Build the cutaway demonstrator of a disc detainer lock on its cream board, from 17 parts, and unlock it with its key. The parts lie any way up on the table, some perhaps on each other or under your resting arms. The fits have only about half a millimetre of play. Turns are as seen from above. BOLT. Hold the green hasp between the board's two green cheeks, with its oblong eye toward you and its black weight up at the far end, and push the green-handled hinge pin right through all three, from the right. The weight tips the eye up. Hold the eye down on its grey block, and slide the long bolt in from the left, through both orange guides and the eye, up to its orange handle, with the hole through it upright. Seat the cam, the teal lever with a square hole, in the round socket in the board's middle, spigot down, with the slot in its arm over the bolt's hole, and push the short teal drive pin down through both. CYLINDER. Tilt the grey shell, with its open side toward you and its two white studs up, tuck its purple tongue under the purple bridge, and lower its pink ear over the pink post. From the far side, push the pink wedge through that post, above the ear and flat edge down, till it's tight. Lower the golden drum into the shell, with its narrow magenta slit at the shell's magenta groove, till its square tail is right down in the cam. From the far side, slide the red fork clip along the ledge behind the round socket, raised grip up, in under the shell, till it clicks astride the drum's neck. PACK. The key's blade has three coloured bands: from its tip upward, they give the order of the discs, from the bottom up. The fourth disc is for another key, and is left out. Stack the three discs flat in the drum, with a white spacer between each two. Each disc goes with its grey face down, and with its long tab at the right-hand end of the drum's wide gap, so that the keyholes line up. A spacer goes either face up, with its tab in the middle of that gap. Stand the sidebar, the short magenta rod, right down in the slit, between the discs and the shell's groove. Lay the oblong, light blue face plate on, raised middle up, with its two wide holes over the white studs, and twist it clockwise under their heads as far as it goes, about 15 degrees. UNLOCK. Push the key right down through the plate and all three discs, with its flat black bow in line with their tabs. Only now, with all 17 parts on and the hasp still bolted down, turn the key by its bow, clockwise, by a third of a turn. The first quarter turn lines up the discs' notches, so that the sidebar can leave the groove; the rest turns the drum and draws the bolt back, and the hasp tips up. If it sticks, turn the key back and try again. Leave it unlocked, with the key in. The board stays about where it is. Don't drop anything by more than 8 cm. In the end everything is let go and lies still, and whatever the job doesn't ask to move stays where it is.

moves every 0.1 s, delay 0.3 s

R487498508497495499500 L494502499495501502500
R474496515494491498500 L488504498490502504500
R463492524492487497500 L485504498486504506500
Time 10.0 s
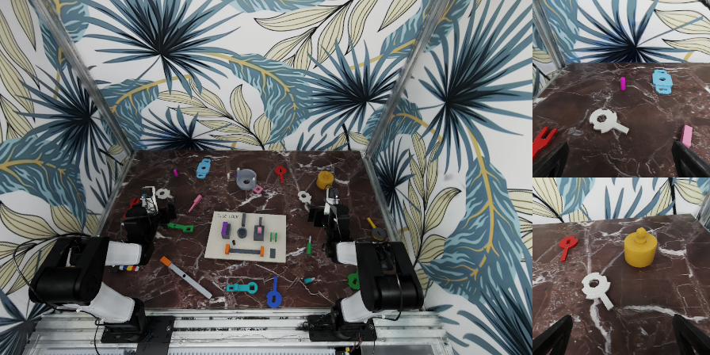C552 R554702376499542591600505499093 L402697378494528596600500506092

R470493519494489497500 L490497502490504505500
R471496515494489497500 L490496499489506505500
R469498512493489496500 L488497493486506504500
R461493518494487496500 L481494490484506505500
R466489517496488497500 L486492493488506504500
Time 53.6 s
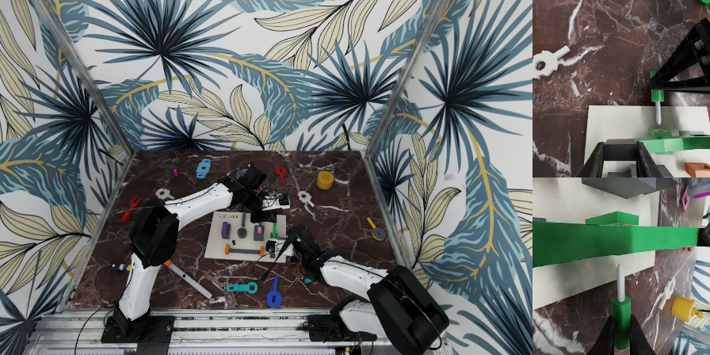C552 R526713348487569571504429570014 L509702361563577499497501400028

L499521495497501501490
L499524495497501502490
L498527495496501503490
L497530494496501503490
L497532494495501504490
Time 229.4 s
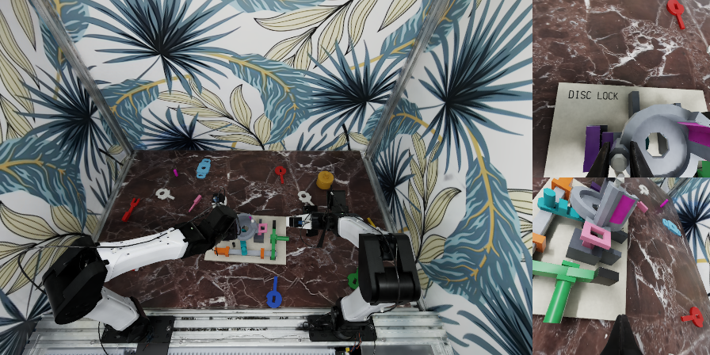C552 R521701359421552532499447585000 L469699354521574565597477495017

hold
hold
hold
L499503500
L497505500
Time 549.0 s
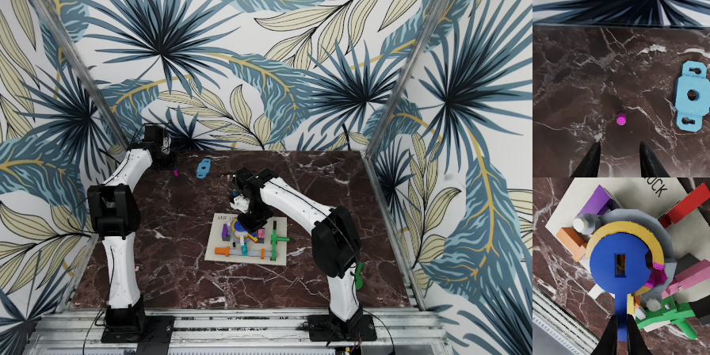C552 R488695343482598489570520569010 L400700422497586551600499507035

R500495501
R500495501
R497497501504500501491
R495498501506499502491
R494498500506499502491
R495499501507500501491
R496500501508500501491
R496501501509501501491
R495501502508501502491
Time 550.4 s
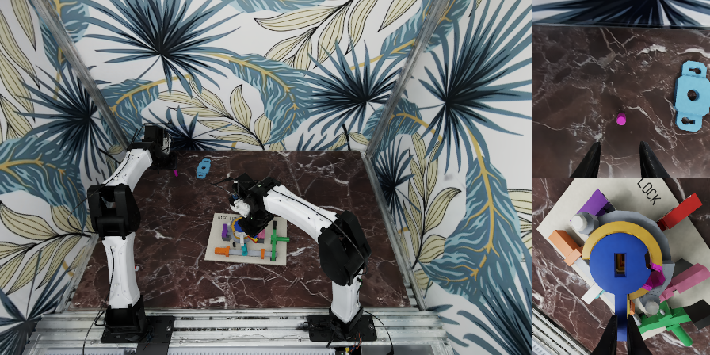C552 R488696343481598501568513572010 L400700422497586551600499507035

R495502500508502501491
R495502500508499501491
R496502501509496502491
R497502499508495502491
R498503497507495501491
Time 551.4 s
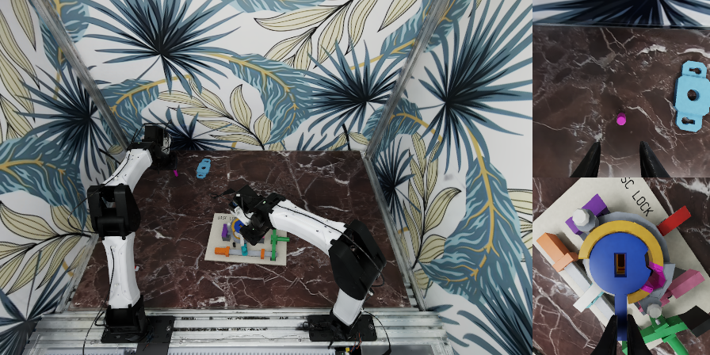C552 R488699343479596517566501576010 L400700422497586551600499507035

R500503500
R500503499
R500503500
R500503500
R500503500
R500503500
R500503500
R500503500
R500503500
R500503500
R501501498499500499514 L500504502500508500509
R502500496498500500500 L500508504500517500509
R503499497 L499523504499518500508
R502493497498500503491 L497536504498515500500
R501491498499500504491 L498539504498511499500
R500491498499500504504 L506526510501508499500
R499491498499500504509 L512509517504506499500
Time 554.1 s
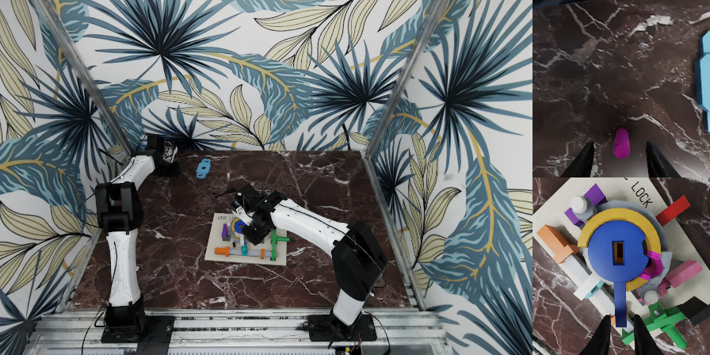C552 R490697341480597515566502575022 L400716425506588547599500489046

R498476501 L502494507503501500500
R499479501502499502500 L502496505
R499482500 L500498503
R499490500
R498495501502499500500
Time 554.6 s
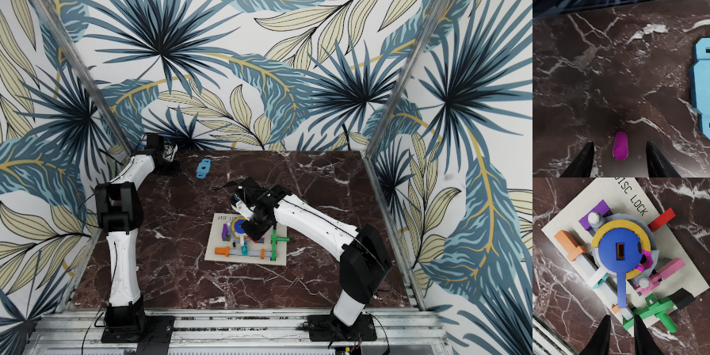C552 R490689341479596516566502575022 L400715426506587549599499488046

R498499502
R498501502502499499500
R498501502
R498501502
R498501502
R498501502
R499501502
R499501502
R499501502
hold
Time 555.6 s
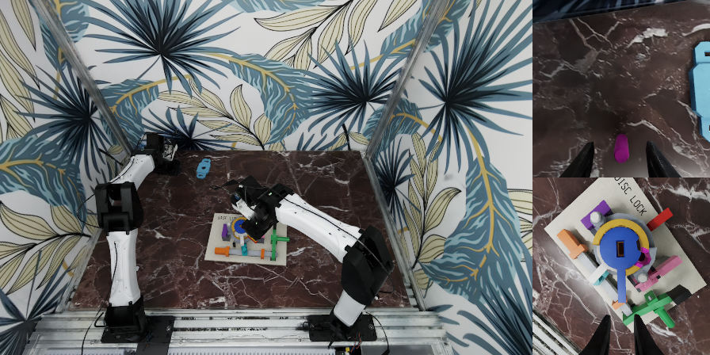C552 R491688341479596516566502575022 L400714427506586550599500488046

hold
hold
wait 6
R498502497507502502500 L502501498499501500460
R497502496515504504500 L504502497498501500460
R500501488522506507500 L503502497498501500475
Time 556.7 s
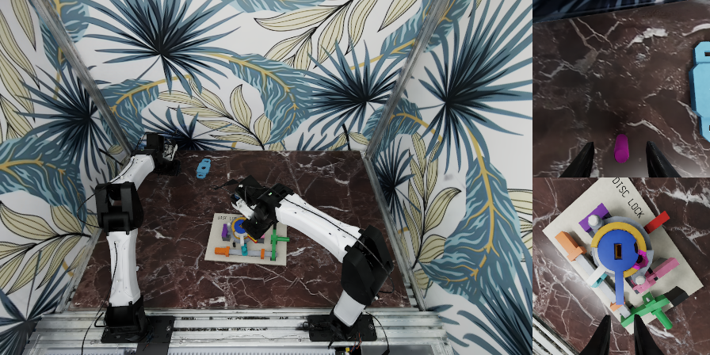C552 R491687342479596517566501575022 L400714427506586550599500488046

R501491489528508512500 L503502497498501500489
R503487492529510516500 L503502496498501500489
R503488495528512518500 L503502496498501500489
R502489499523512518500 L504487495
R502490501520511518500 L504472494
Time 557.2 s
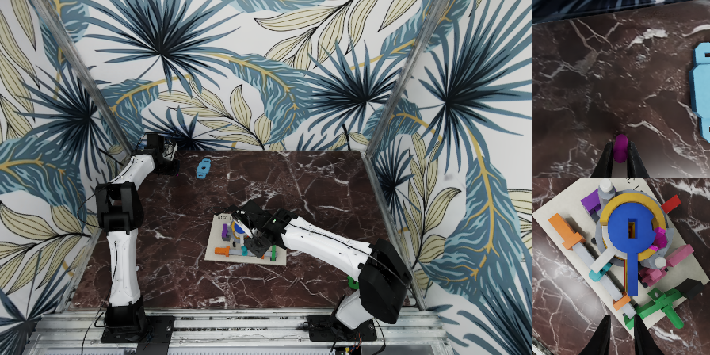C552 R493694333478592532565489575022 L400714427506586550599500488012

R502488502518511518500 L504458494500501500490
R499486505513509515500 L504466495
R501490501510507513500 L518474489499505500490
R504495498509506512500 L531475484499508500490
R510503490508504511500 L541470483500511500490
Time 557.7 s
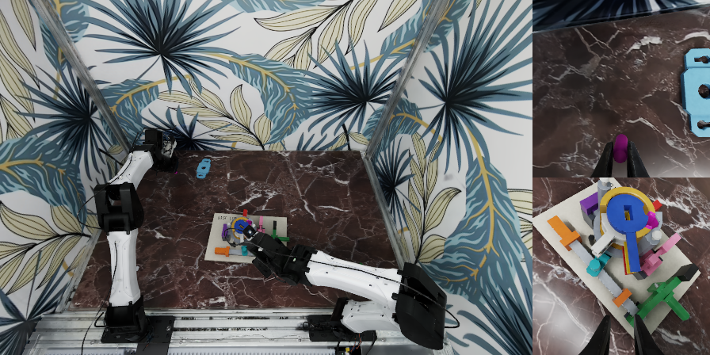C552 R497697327470579554571481567022 L400709427506587549599499488012

R506498494506504509500 L547465483502512500490
R500490502505504509500 L546464484504512499490
R495486507504505508500 L544466484505511499490
R496488506503504507500 L531473488504508499490
R497489505503504506500 L530473488504508499490
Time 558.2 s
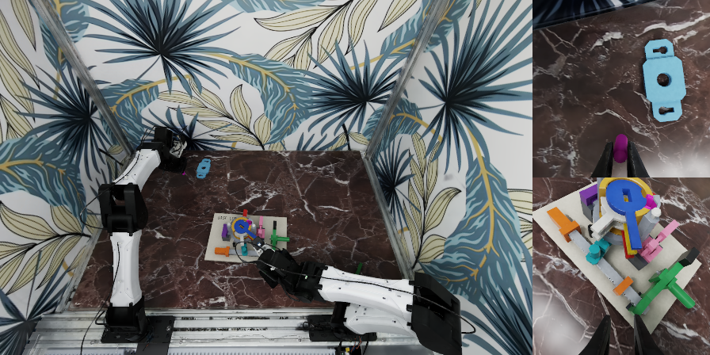C552 R501701324466573560573481565022 L412706423511589545597500477012

R497490504502503506500 L532473485504509498490
R498491503502503505500 L538472480504511498490
R498493502501502503500 L533471484505509498490
R499497501 L534470484505510498490
L533471482505510498490
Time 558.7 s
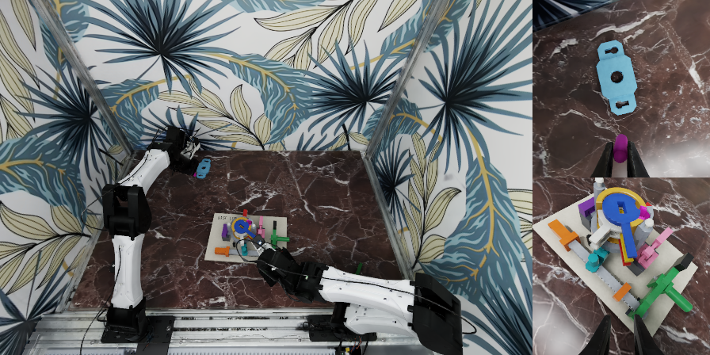C552 R500699325465570562576482563022 L426703417516589543594500466012

L536473478504511498490
L530475482504509498490
L531474480505509498490
L531475477504510498490
L535474472504511498490
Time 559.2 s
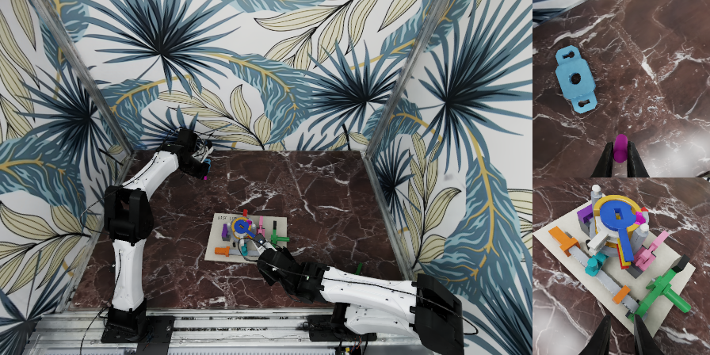C552 R500698325464568564577483561022 L440699410521589540589499455012

L529474479505509497490
L528475476504509497490
L527476475504510497490
L531476470504511497490
L527477475504509497490
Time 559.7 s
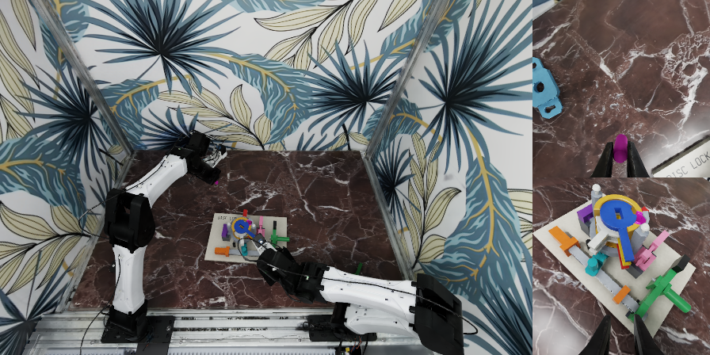C552 R500698325464569563577483561022 L452696402526589538583499444012

L527476474504510497490
L526477472504510497490
L528478466504512497490
L524479472504510497490
L523478471504510496490
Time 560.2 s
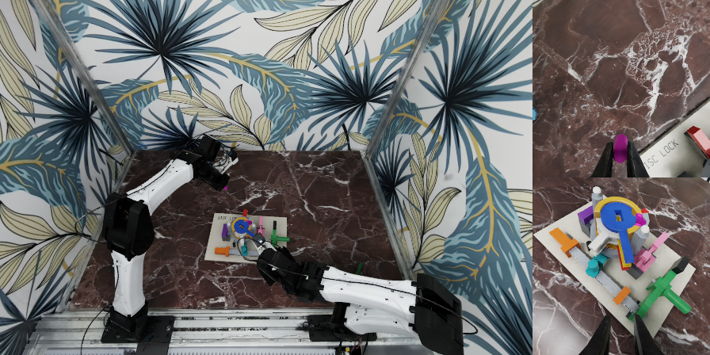C552 R500698325464568564577484561022 L462694393531589535576499435012

L522479469504510496490
L524480462503512497490
L521480470503510496490
L521480469503510496490
L518483466503510497490
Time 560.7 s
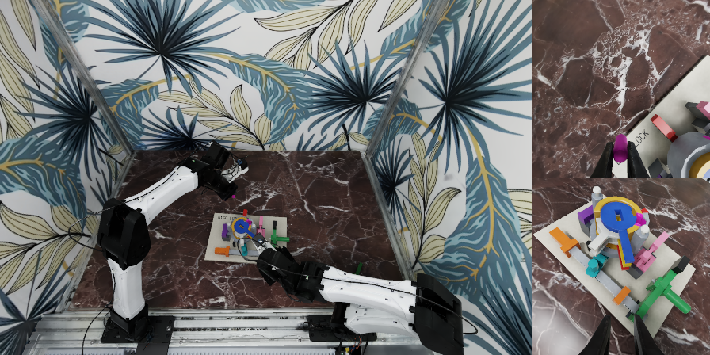C552 R500698325464568564577484561022 L471692381535589530566500425012

L520484459502512497490
L517483467503510496490
L515482471503509496490
L512483475503508496490
L512485474502508496490
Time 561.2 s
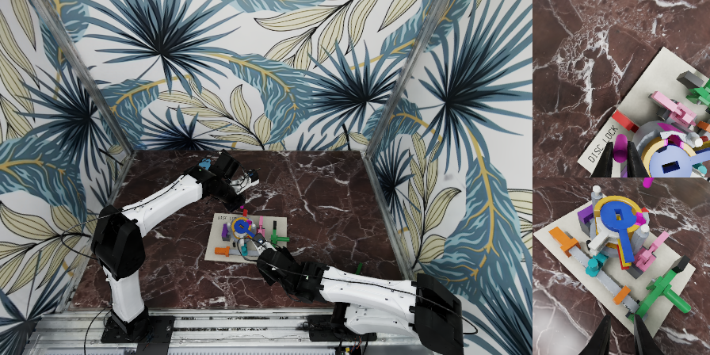C552 R500698325464569563577483561022 L480689368539589525555499417012

L512485475502507496490
L509486479502506496490
L507486482502505496490
L505487486502504496490
L503490490502503496490
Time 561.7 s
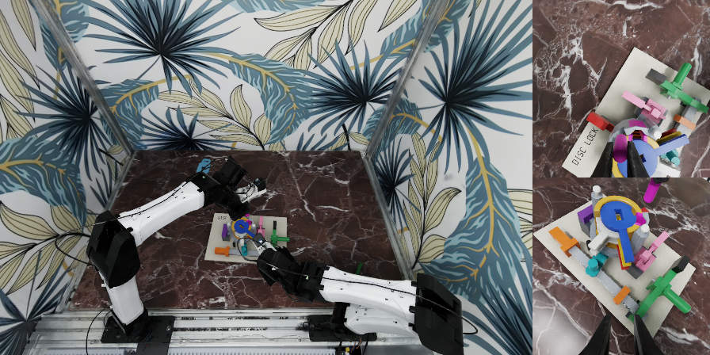C552 R500698325464569563577483561022 L485688360542588522547499412012

L502493492502502496490
L501496494502501496490
L501496494502501496490
L502494495503501496490
L502490496503501496490
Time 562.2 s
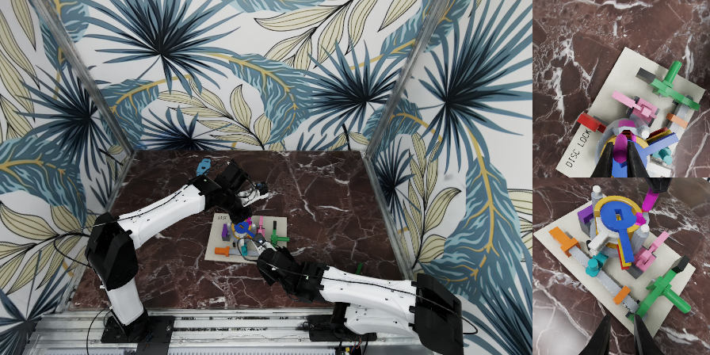C552 R500698325464569563577483561022 L486689357542588520545499411012

L502488496503501496490
L502487496503501496490
L501487496503501496490
L501487495502501496490
L501489496502501497490
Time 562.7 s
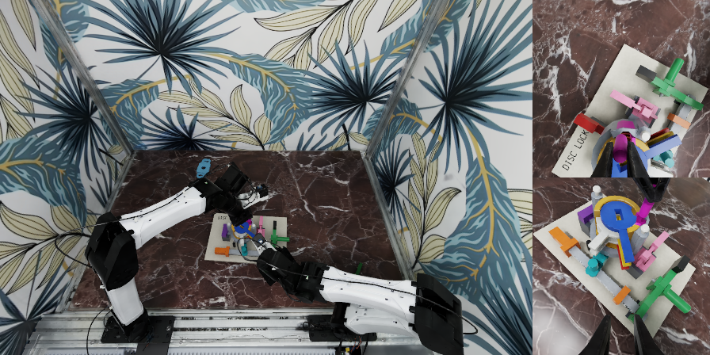C552 R500698325464569563577483561022 L487691357543588520545499411012

L502493498
L501499498
L500503499
L499502499
hold
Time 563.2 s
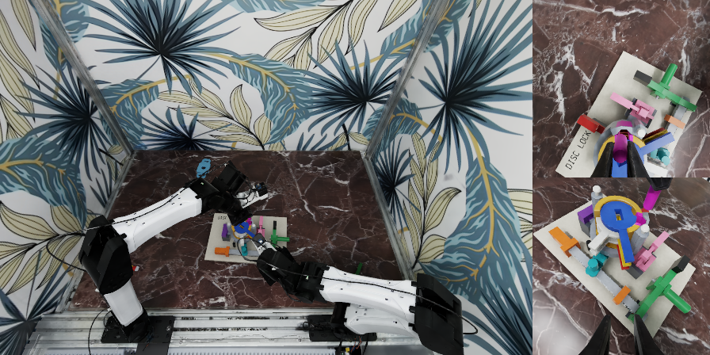C552 R500698325464569563577483561022 L487687356546586523544500410012

hold
L500504500
L500507500
L500509500
L500510500
L501507501
L502504501
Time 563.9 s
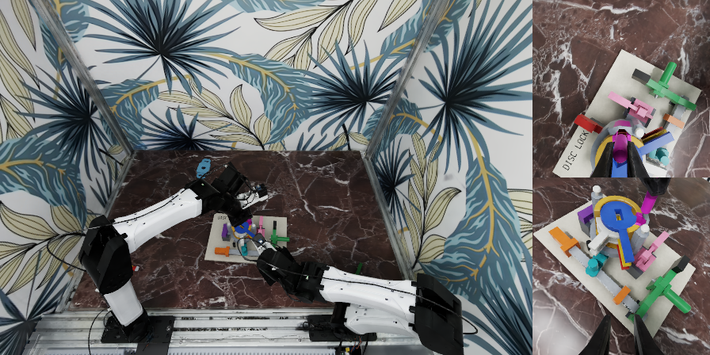C552 R500698325464569563577483561022 L487688355545586522544500410012

L502501502
L502501502
hold
hold
hold
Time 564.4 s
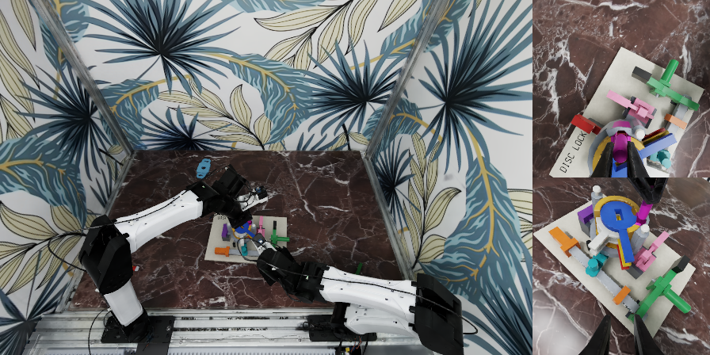C552 R500698325464569563577483561022 L487690355546586522544500410012

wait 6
L499501501
L498501502499499500490
L498501503
L497502504499499498490
L497505504
L498508503498499499490
L498509502
L497509502
L497509502
L496511501
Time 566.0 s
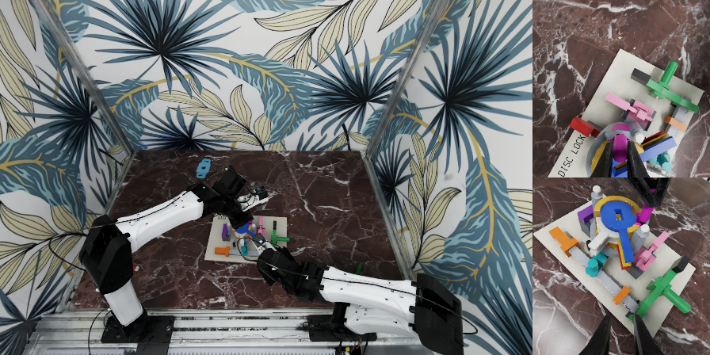C552 R500698325464569563577483561022 L488691355547586522543499410012

L495514500
L494517499497499502490
L492520498497499502490
L500500500500500500490
L500500500500500500490
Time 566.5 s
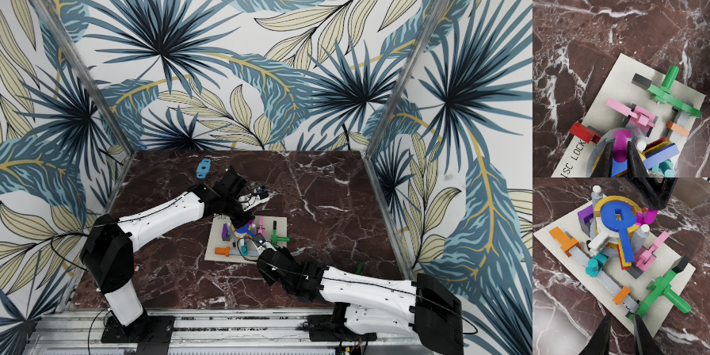C552 R500698325464569563577483561022 L489691356549584523543500410012

L498501500
L497501501
L498492502500499500490
L498483503501499499490
L494481500500499502490
L490480497499499504490
L489485496499499504490
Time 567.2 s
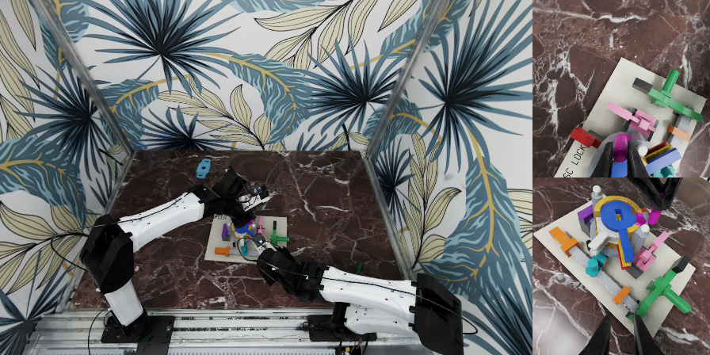C552 R500698325464569563577483561022 L490691357550583524543500410012

L488492496498499505490
L488496496498498505490
L491494498499499504490
L493493501
L495496502
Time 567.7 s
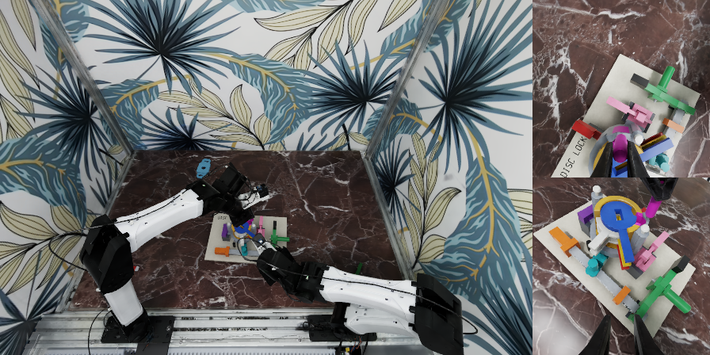C552 R500698325464569563577483561022 L488689355547585521543499410012

L496499503
L496503503
L496505503
L496508503
L495508503
L496505503
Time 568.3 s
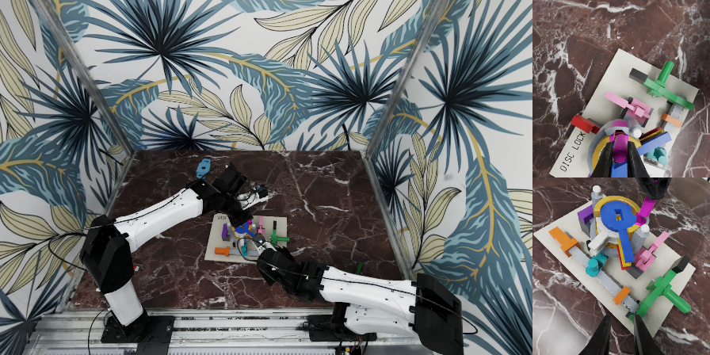C552 R500698325464569563577483561022 L487689355546587520543498410012

L496503504
L496502504
L496502503
L496502503
L496501502
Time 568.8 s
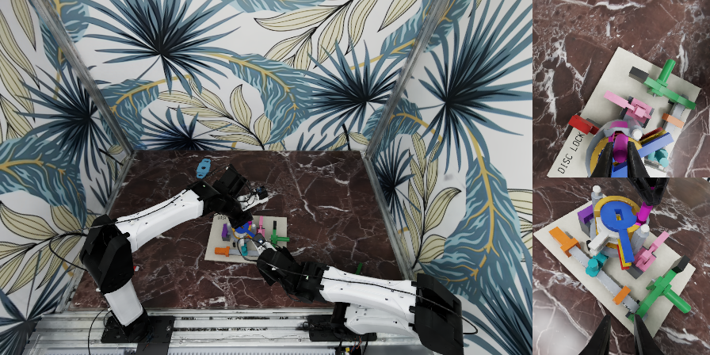C552 R500698325464569563577483561022 L487690355546587520543498410012

L497500502
hold
hold
hold
hold
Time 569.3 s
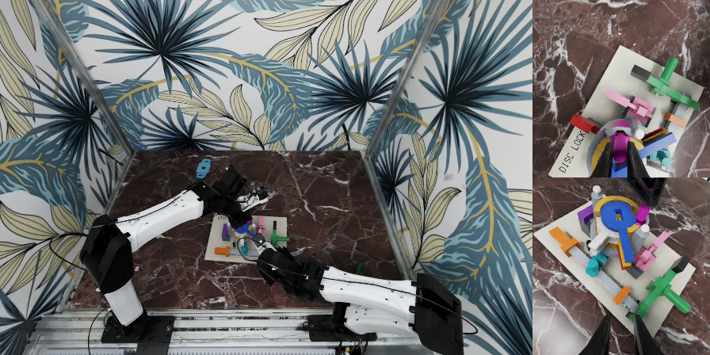C552 R500698325464569563577483561022 L487691355545587521543499410012

L501499500501500499490
L503499500
L503499500
L502497501
L501498501
L501498500
L501501500
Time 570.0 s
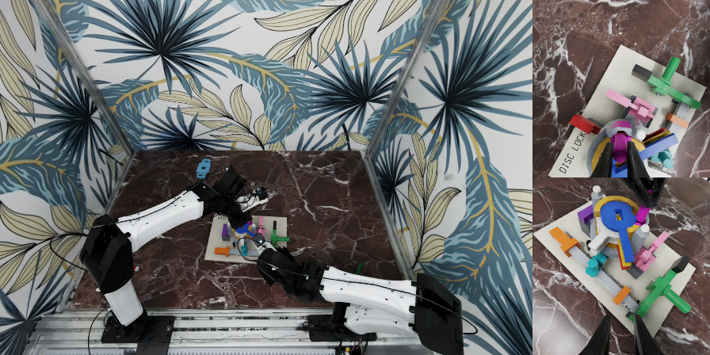C552 R500698325464569563577483561022 L487691355545587521543500410012

L501504501
L501505501
L501506500
L501506501
L500508501
